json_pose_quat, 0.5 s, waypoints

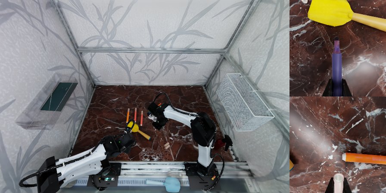R 267 -53 47, -1 0 -100, 72 -70 0, 14. L 142 176 59, 43 -12 -90, -30 -95 -2, 14. Camera -112 59 884, 63 0 -78, 0 -100 1
{"right": {"position": [0.267, -0.053, 0.047], "rotation": [0.001, 0.922, 0.388, -0.003], "gripper": 0.014}, "left": {"position": [0.142, 0.176, 0.059], "rotation": [0.027, 0.962, -0.152, 0.225], "gripper": 0.014}}

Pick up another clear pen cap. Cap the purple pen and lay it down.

{"right": {"position": [0.314, -0.008, 0.079], "rotation": [-0.103, 0.954, 0.281, -0.012], "gripper": 0.000}, "left": {"position": [0.165, 0.141, 0.080], "rotation": [0.121, 0.965, -0.051, 0.226], "gripper": 0.000}}
